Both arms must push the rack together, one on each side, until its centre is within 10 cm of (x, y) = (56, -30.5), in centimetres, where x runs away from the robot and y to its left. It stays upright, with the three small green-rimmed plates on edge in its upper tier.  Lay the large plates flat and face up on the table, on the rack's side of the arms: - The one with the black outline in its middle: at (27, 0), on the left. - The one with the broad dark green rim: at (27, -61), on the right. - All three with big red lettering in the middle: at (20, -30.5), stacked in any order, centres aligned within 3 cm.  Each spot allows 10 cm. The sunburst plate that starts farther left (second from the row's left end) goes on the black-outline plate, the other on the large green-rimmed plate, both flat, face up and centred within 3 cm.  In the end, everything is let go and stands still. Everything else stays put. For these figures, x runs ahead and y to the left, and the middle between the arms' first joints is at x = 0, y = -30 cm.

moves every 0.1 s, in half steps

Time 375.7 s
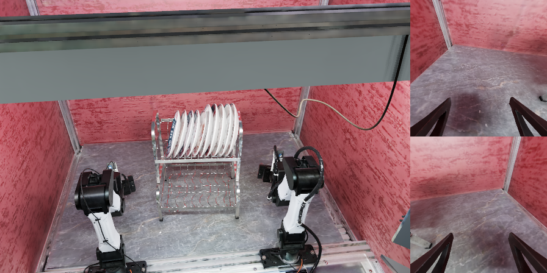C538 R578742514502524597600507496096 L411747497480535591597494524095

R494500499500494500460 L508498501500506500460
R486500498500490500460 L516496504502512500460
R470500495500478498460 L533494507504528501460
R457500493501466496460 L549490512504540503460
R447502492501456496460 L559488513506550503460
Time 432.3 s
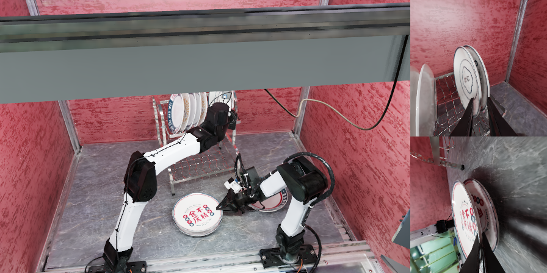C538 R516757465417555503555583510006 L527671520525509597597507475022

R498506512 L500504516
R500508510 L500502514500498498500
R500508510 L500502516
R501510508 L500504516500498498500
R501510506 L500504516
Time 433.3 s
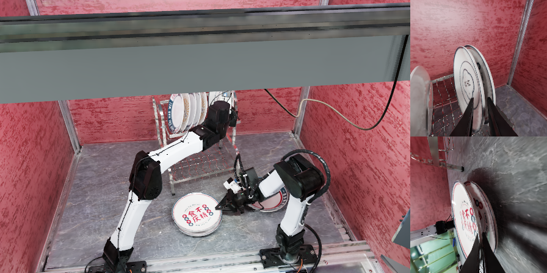C538 R515759466416555503555583511006 L528672527522507597597505478022

R506516501 L504500515
R506516499 L503500509
R506514499 L499500504
R506512499
R506512499
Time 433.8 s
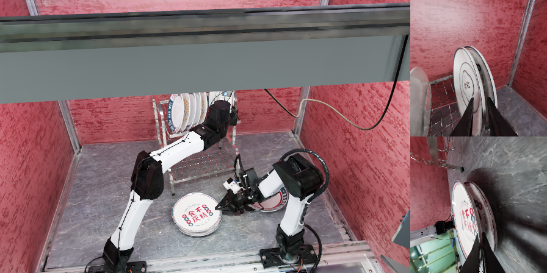C538 R515759466416554504554583512006 L528672528522506597597505478022

R506512499
R506512499
R504508501
R502504502
hold
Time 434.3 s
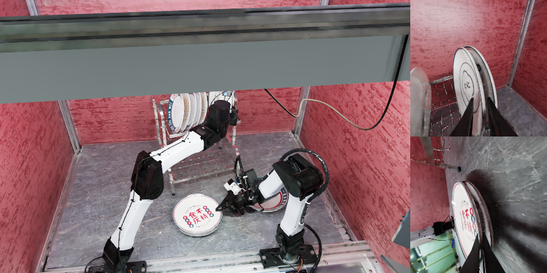C538 R516760466417556504556582511006 L528672528522506597597505478022

hold
hold
hold
hold
R500500498500498500514 L506496499502500500477
R503502494498498500510 L512490498506502501477
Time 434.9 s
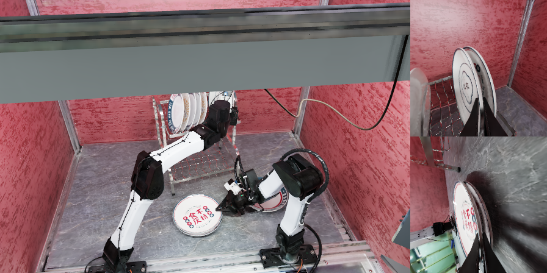C538 R516760466417556505556582511012 L528672528522506597597505477007

R510498489498498500507 L515474494516504502492
R521498485 L512456490526508504495
R533490481500500500500 L511434483541510508495
R544482478 L510414475553514512495
R550476475500502502500 L509398465561514513495
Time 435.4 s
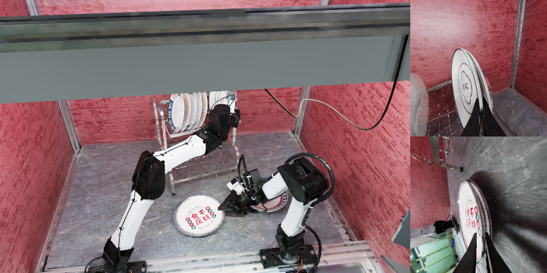C538 R519758465417555507555583512015 L530673529524496597596514477006

R553474472 L507380455563516514495
R554462468492500499500 L507366444563512514495
R539474472490498497500 L505364442553512510495
R524490473488496496500 L500366445547510507495
R526480478488496496500 L506370436544510503495
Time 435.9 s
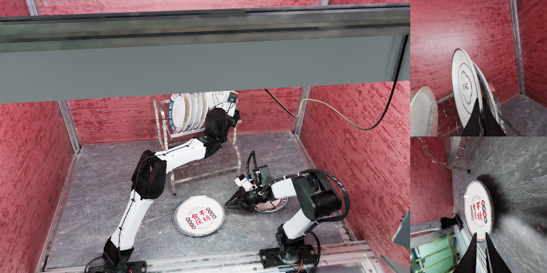C538 R526751463416553508554583513015 L529669529523482596594527482006

R529474484490500497500 L510380433538512500495
R530458505501506494500 L522386410533508499495
R526458516507508491500 L534388386529504496495
R523478512502508490500 L528398395525504494495
R519492511500508490500 L529410393519502493495
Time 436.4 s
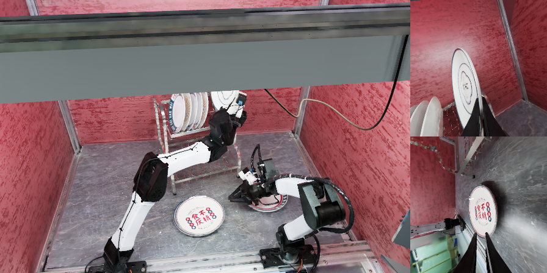C538 R529743466416553512554583514015 L536661519524473593593533486006

R517500509500510490500 L520424398513496492495
R514496512502510490500 L515434401507492493495
R512492514503510490500 L518438396505490491495
R512490514503510490500 L518438396504490488495
R510492512502508490500 L516436399504488486495
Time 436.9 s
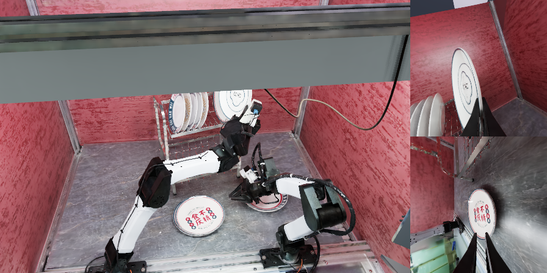C538 R529742467418554516557581515015 L545659502521473594593535489006

R510492512502508490500 L517446405502486484495
R511492510502508490500 L519464414500486486495
R509494507502508490500 L529490419496486489495
R510496503502506490500 L518500446497488495495
R509494505502506490500 L515506444495490495495
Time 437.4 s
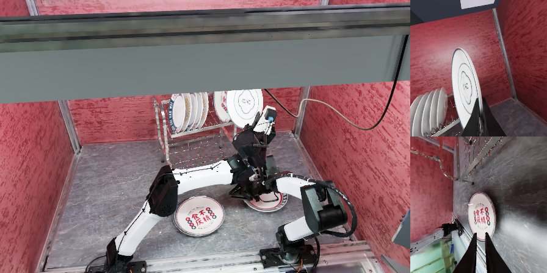C538 R530740469419556520559579516015 L553657487513474596595530495006

R509492507502506490500 L512508437493490495495
R507492507502506490500 L508500436493490493495
R507490507502506490500 L498512431491494493495
R509490507503508490500 L489528427487496494495
R509492507502508490500 L483530443488496496495
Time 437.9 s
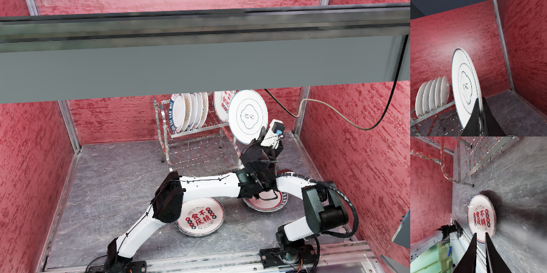C538 R529738470421557522561578517015 L556667476508481598595531498006

R509492505502508490500 L463526452488496502495
R509492507502508490500 L444512457488496502495
R509492507503508490500 L432510455487498504495
R509492505501506492500 L443490465490498497495
R511492508501506492500 L449506464490498502495
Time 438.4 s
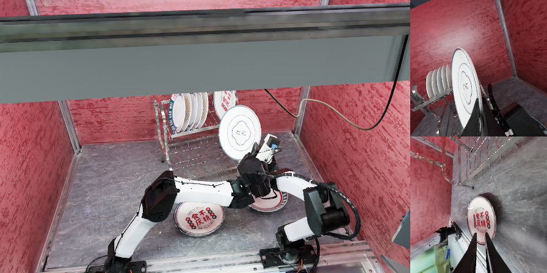C538 R529737471422558525562576518015 L549677470504490599593538500006

R511490508501506492500 L452526458489500508495
R511492508503506490500 L444544455486500514495
R509494505502506490500 L451526462489498508495
R509494505502506490500 L447520465489498506495
R509492505503506490500 L441526465489496508495
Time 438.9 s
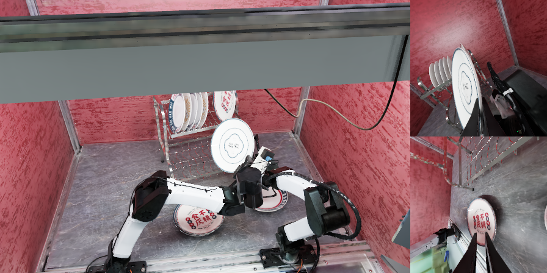C538 R529735473424559527564575519015 L542688465503498600588547498006

R511492506503508490500 L431542459486496512495
R511492506503506492500 L441530465488496510495
R509492505503506492500 L437534464488496510495
R509490507503506490500 L427538464486494512495
R509490507503508490500 L413546460484494514495
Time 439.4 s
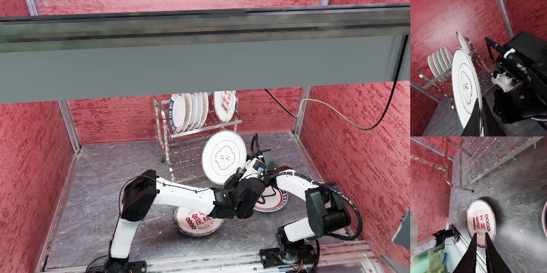C538 R529734474425559529565573520015 L534698459503507600584554494006

R509490507502508490500 L420534465488494512495
R511490508502508490500 L416536465486492512495
R511490508503508490500 L410542466484492514495
R511490508503508490500 L408542466481490515495
R511490508503508490500 L406540465483490516495
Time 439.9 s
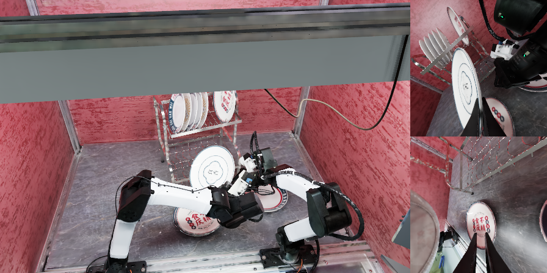C538 R529733475427560532567571521015 L523709454500521598580559488006

R511488510503508490500 L404538467483488516495
R511488508503508490500 L413534472487488516495
R511488508503508490500 L411536476489490519495
R513488508503508490500 L406542477490490523495
R513488508503508490500 L406542479492492525495
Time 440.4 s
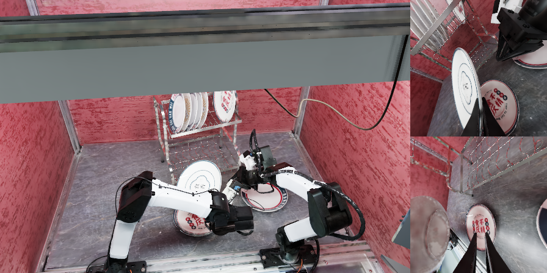C538 R529731476429561535569569521015 L512721449492534594577561484006

R513488508503508490500 L406534481492494523495
R511488508505508491500 L405530483492496523495
R511488508505508491500 L411522486493498521495
R511488508505508491500 L410520490492500523495
R513484510505508491500 L406522494492500525495
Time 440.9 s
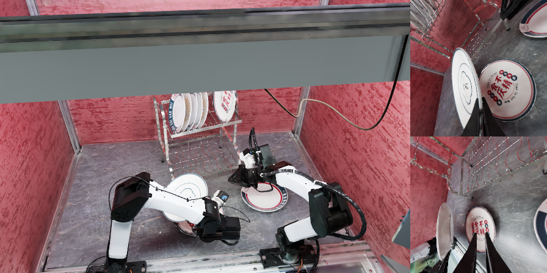C538 R529729478431561538571567523015 L499733446486544589572566479006

R513486510505508491500 L410522496492502525495
R513486508505508491500 L406520504492502527495
R511488508503508490500 L403520509491502529495
R511486508503508490500 L405516512494502527495
R513484508505508491500 L405514516493504529495
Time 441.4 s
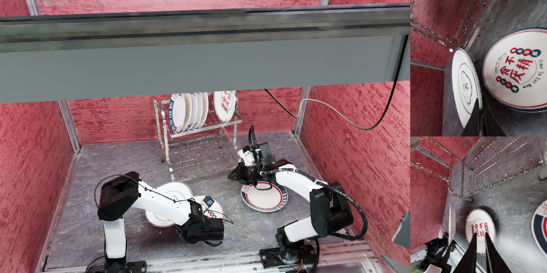C538 R529727479432561541573565524015 L484741447480552583565571472006

R513488508503508490500 L404512520493504529495
R513490508503508490500 L406510520493506529495
R513488508503508490500 L405508524493506529495
R513488510506508489500 L405508528493508529495
R513490508504508488500 L407506528495508530495
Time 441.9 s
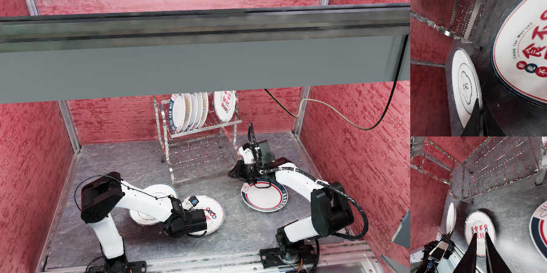C538 R529724480434561544574562524015 L467746451475557578558574466006

R513490508504510488500 L406504530495506530495
R515492508504510488500 L409502528496506528495
R517492511504510488500 L402504529496502528495
R517494509502510490500 L426500519498504524495
R517492511504510488500 L429504517501502522495
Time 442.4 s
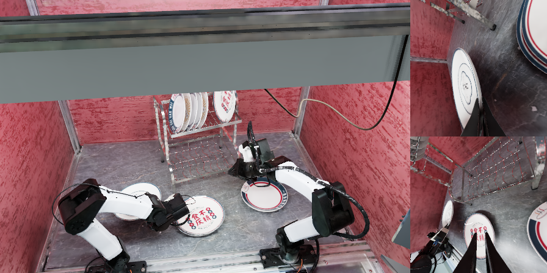C538 R529723482437562547576560524015 L452749457468559574552577462006

R517490511504510486500 L425510517499500520495
R516488513506512487500 L410514521499494520495
R519478519509516481500 L424534510501494520495
R522472526514518478500 L449556502501498518495
R523476524511518479500 L470550497502500514495
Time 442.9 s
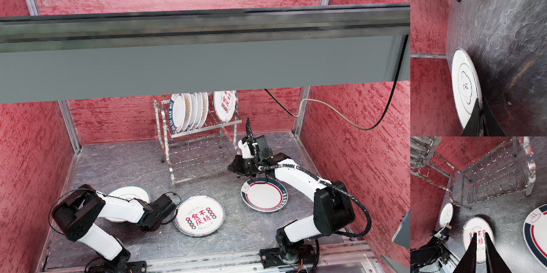C538 R529718484442561553580555525015 L439757459460559570547579459006

R526466530516520476500 L482524499505500509495
R527458537521524469500 L489494504510498503495
R526438544528526466500 L490488502510498503495
R527426549532530464500 L484490498507498505495
R532444539527528468500 L483492495507498507495
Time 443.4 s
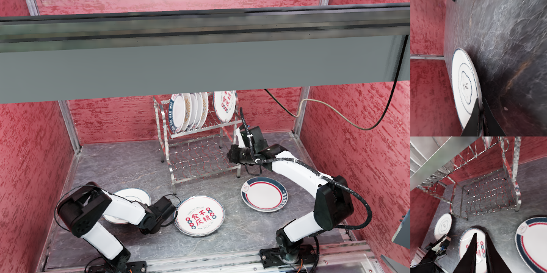C538 R528705491454557568588542525015 L440760460462559571547579459006

R535444538527528468500 L481492495507496507495
R535446536525528467500 L481492495505496507495
R531440537525528469500 L484492498505496507495
R530458527518522476500 L486492498505496507495
R531468521516522478500 L488496498503498507495
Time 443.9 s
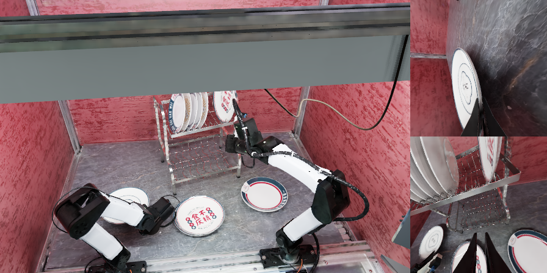C538 R528695496467550580594529521015 L438759460460557572546580462006

R529474519511520479500 L492500497
R524468518513518480500 L496500497
R524468516511516481500
R526474512511516483500
R524478512508514485500
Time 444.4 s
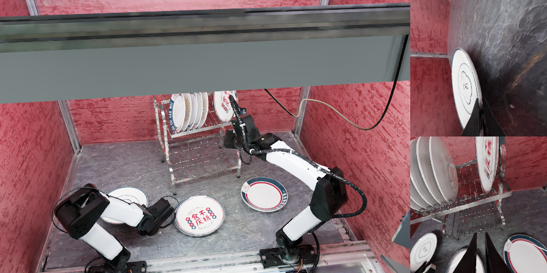C538 R529689499474546585596522517015 L437759459459556572545581463006

R523482510508514485500
R521480511508514485500
R519478511508514487500
R519482509506512489500
R521488507504510488500
